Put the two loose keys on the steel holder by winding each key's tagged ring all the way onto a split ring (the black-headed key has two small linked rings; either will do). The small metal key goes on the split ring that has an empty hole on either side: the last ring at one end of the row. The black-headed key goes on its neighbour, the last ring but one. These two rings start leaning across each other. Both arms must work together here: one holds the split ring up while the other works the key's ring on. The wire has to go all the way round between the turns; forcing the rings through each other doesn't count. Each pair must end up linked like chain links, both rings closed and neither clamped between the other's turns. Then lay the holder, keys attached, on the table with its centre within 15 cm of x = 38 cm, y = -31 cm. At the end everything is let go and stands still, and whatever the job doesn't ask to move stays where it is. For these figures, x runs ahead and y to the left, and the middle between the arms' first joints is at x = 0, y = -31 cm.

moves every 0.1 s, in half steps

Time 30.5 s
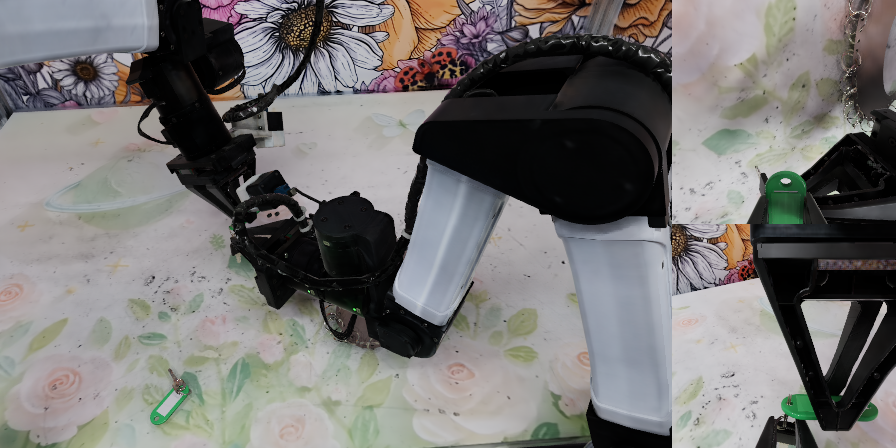C545 R467606357419517556556499583012 L472603361534590474575457449020

hold
hold
R500500500498506502500
R498504500494512504500
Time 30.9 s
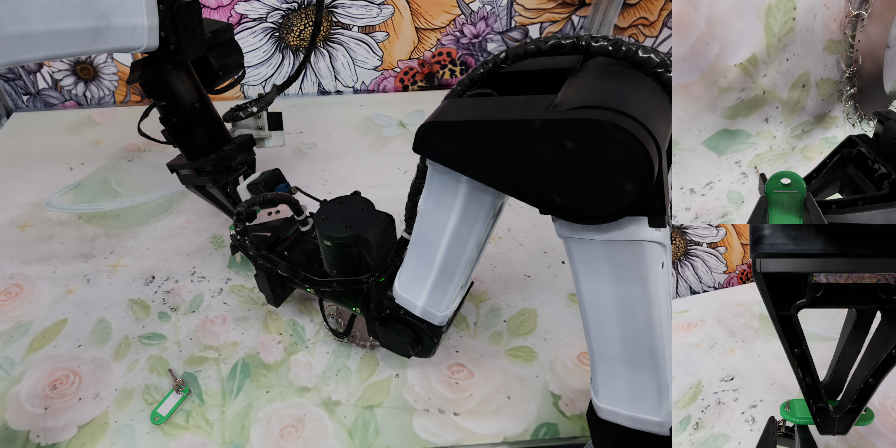C545 R467605357419515557557499582011 L472603361534590474575457449020

R498504500492518506500
R496504500490522505500
R498504506490524507500
R499504510490526507500
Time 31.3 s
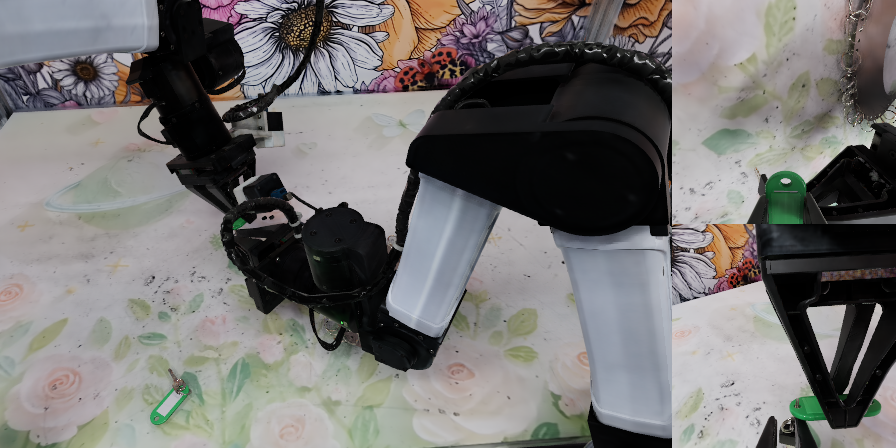C545 R466604356424514563564503577011 L472603361534590474575457449020

R499506512492520506500
R499510510494514502500
R499510510496508500500
R498510508496504498500
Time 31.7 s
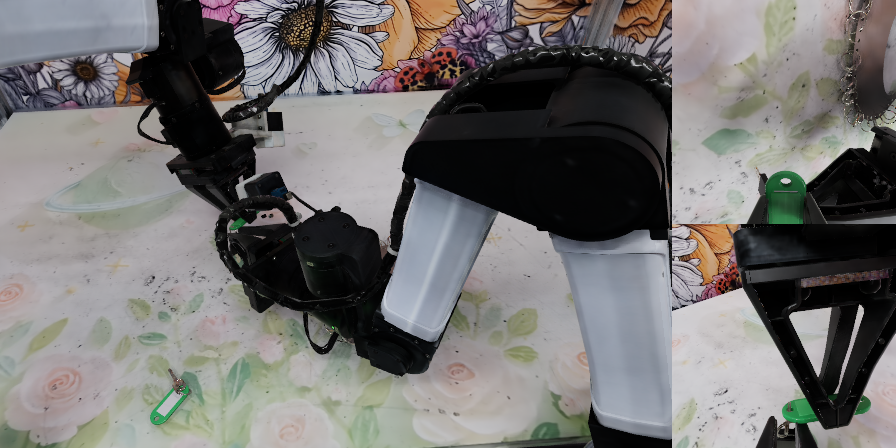C545 R466604357427514567568506573011 L472603361534590474575457449020

R496510506
R496510504
R496508504
R498508502
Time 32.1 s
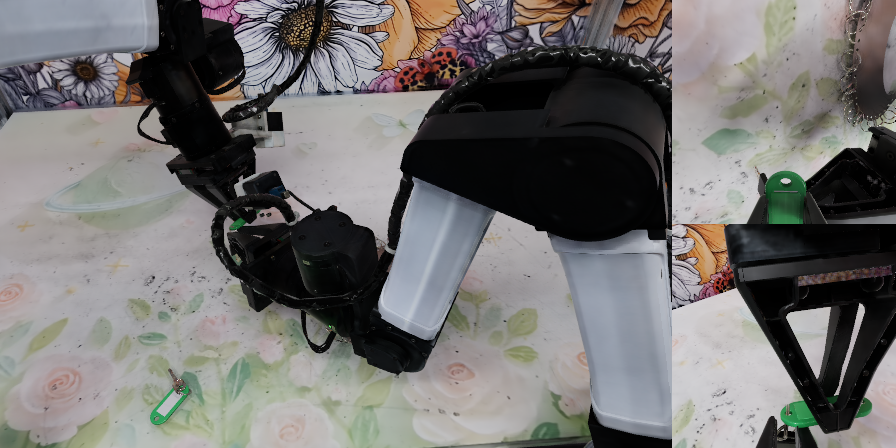C545 R466605357428515568569506572011 L472603361534590474575457449020

R500506500
R500506500
hold
hold
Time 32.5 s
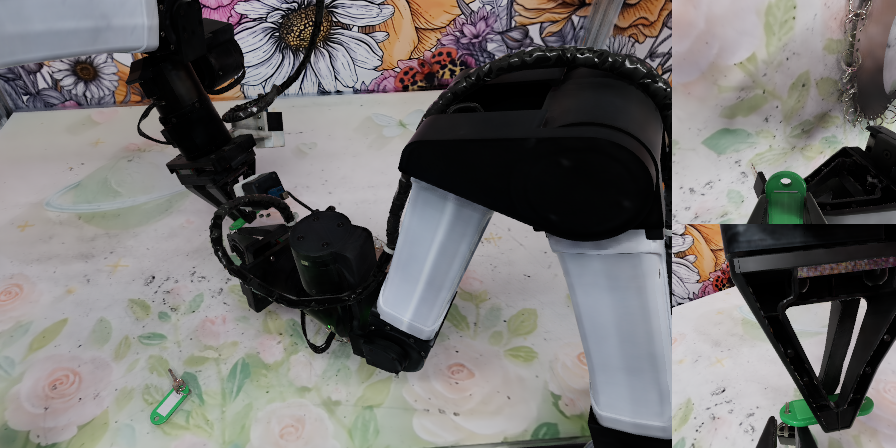C545 R466605358428516568569506572011 L472603361534590474575457449020

hold
hold
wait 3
R500498498500500500495
R500500498500500500495
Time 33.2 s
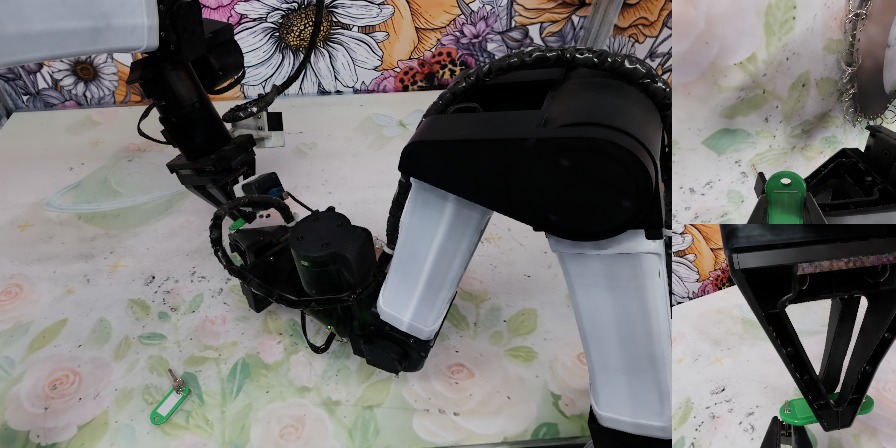C545 R466606358428516568569506572006 L472603361534590474575457449020

R500500500500500500495
hold
hold
hold
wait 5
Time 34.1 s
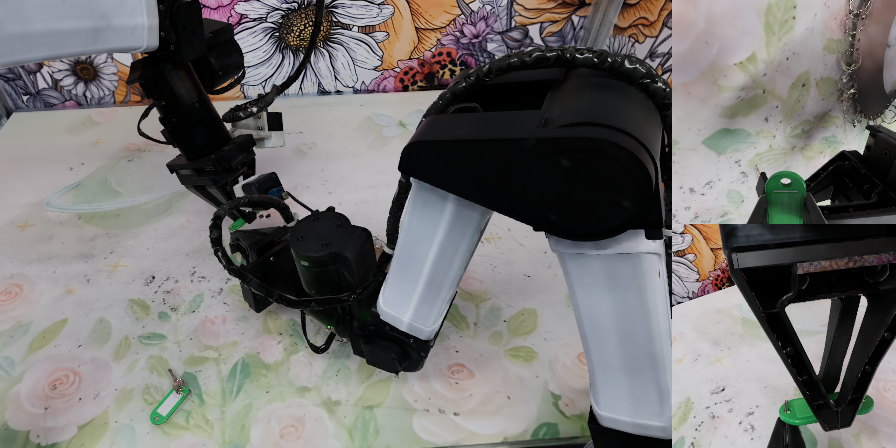C545 R466606358428516568569506572002 L472603361534590474575457449020

L502500500500500500515
L502500500500500500515
L500500500500500500509
hold
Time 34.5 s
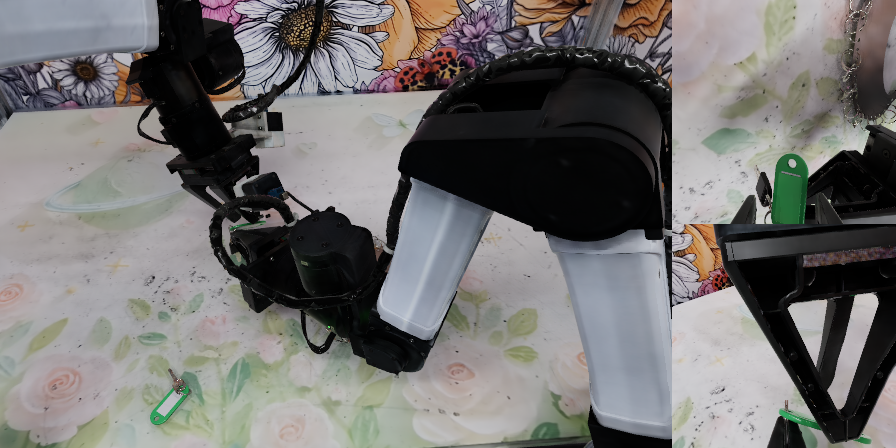C545 R466606358428516568569506572002 L472603361534590474575457449034

hold
hold
L490478505
L477456511
L479458511
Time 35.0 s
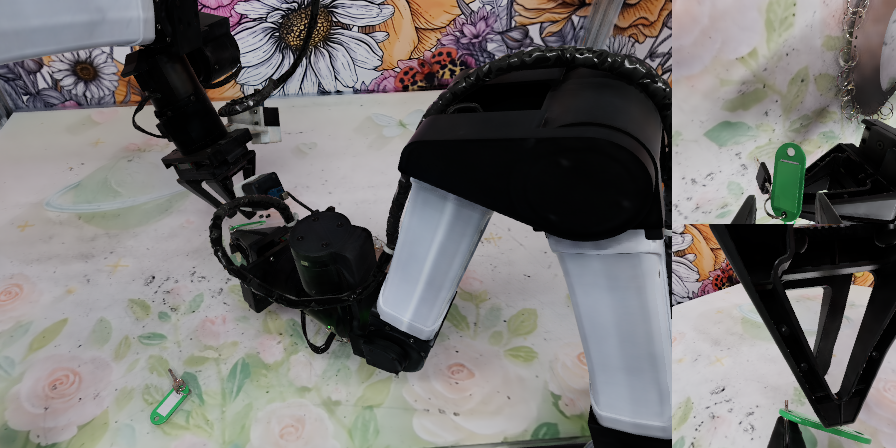C545 R466606358428516568569506572002 L471599362534590474575457450034

L485472509
L494492498
L498494500
L500496502
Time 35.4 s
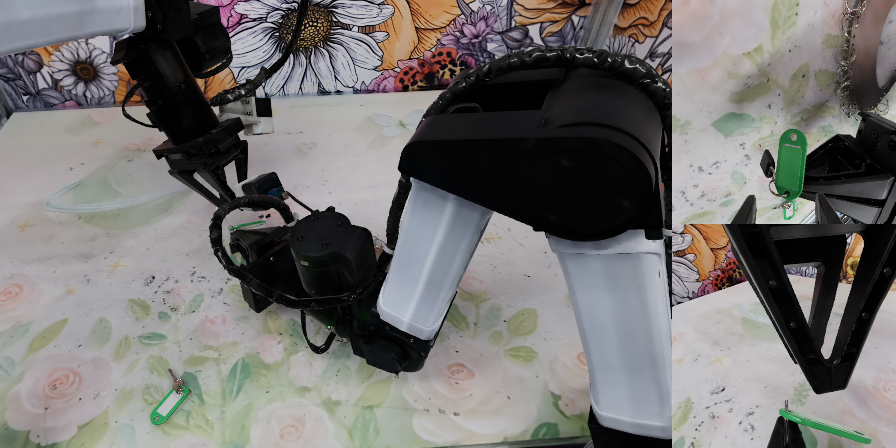C545 R466606358428516568569506572002 L470598362534590473576457451034

L500496504
L502496506
L502496506
L500500504
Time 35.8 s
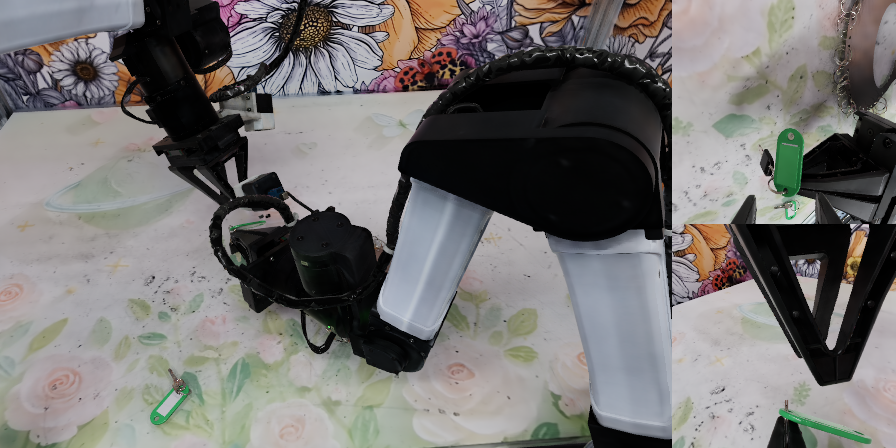C545 R466606358428516568569506572002 L470597363534590474575457449034

hold
L498504500
L500504500
L500504500
L486500501514502499500
L472496502526506497500
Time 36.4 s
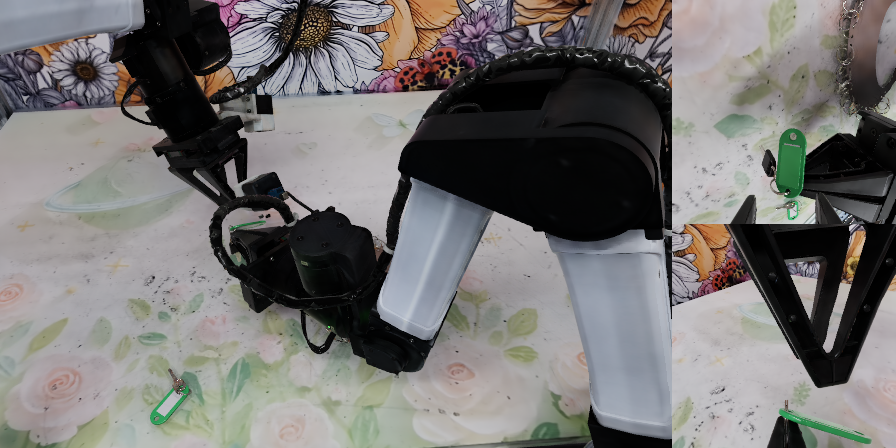C545 R466606358428516568569506572002 L469598362533591474574458448034

R508496504491500487500 L458494502540508494495
R515492511481498475500 L455482514555510491495
R521484513472498466500 L459482522561510487495
R523478517468496462500 L462488528563512487500
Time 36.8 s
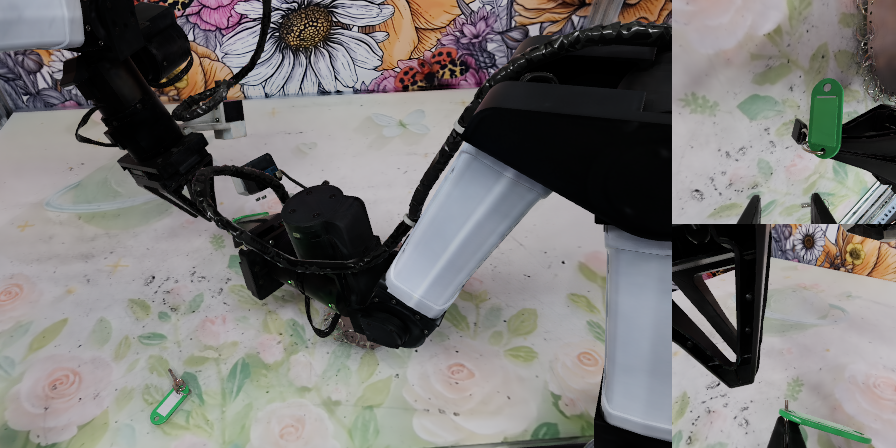C545 R467604359430525567570505572002 L461598358534593487572465440029

R527502514462494454500 L464494532561512489500
R532528504459492446500 L464494532561512489500
R530542494466494456500 L478490533548510493500
R533538488468494458500 L482486533546510493495
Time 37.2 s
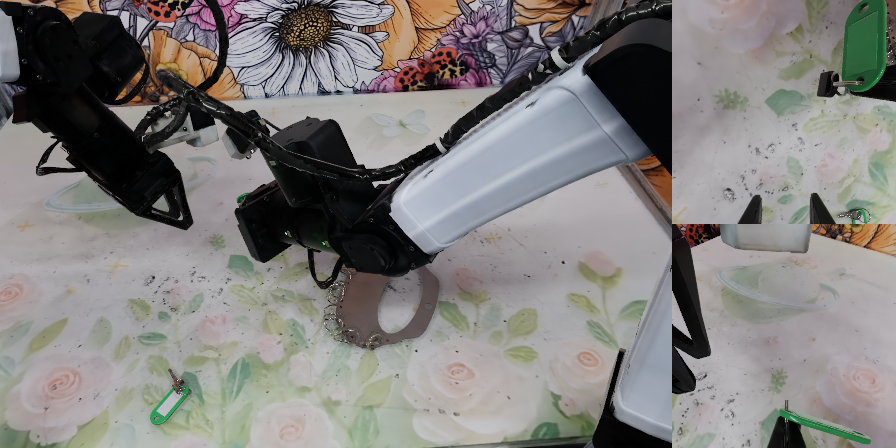C545 R469601363437548561570503571002 L454599358538592506567477430027

R533526490470494462500 L484486533546510493495
R528506498476494467500 L479490523542508492500
R520492499483494479500 L487484523534506494500
R520494493485494481500 L492480528534506494500
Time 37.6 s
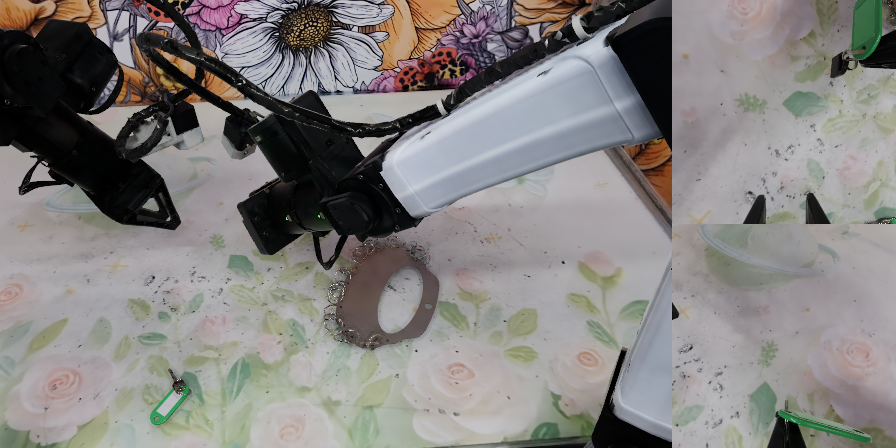C545 R472604364444563554570501571002 L450600359540590517565486425023

R521496491485494481500 L495482524532506494500
R518488497487494481500 L489486517530506494500
R516486501487494483500 L487484517530506492500
R516490501487494481500 L489482519532506492500
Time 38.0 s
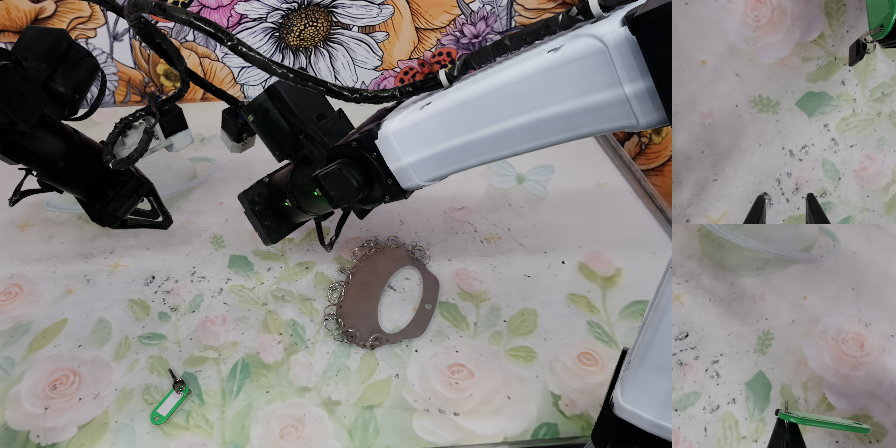C545 R473602365449570549569500572002 L447601359540588525564492423023

R516498497489496483500 L497482516527506491500
R512506493491496487500 L505480516523506491500
R513514491493496490500 L511478517518504493500
R510514493494496492500 L509482515514504493500
